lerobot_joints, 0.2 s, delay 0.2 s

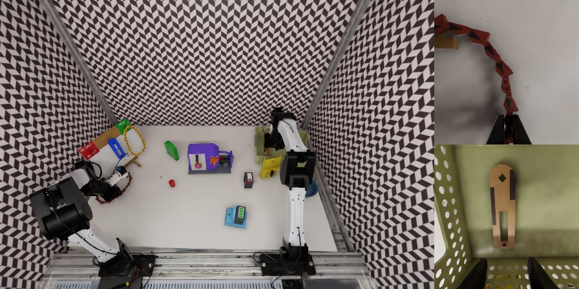R joints -2 140 135 -75 1 5, 510 -323 79, 14 -2 -99, -13 -99 0, 46. L joints 32 99 58 -44 19 65, 290 420 31, 24 -24 -94, -57 -82 6, 8. Camera -111 -40 878, 63 0 -78, -1 -100 0
{"right_j1.pos": -1.9, "right_j2.pos": 140.4, "right_j3.pos": 134.7, "right_j4.pos": -75.1, "right_j5.pos": 0.6, "right_j6.pos": 5.3, "right_grip.pos": 49, "left_j1.pos": 32.1, "left_j2.pos": 99.2, "left_j3.pos": 58.5, "left_j4.pos": -43.9, "left_j5.pos": 19.5, "left_j6.pos": 65.3, "left_grip.pos": 8}

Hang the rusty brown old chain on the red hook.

{"right_j1.pos": -1.9, "right_j2.pos": 140.4, "right_j3.pos": 134.7, "right_j4.pos": -75.1, "right_j5.pos": 0.6, "right_j6.pos": 5.3, "right_grip.pos": 48, "left_j1.pos": 31.9, "left_j2.pos": 91.6, "left_j3.pos": 57.0, "left_j4.pos": -51.8, "left_j5.pos": 27.8, "left_j6.pos": 40.6, "left_grip.pos": 0}
